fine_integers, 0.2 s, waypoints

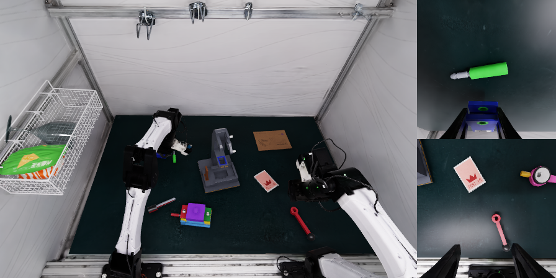R 215 -268 180, 34 0 -94, 1 -100 0, 64. L 488 248 44, 6 25 -97, -99 11 -3, 38. Camera -121 56 877, 64 -1 -77, -1 -100 1
21456,-26825,18040,-30936,-125,-5352,6439,48838,24813,4398,-19501,21753,2118,3751

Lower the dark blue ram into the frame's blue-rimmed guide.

21440,-26870,18075,-30986,-9,-5320,6468,48407,24901,4420,-19539,21820,2331,2434
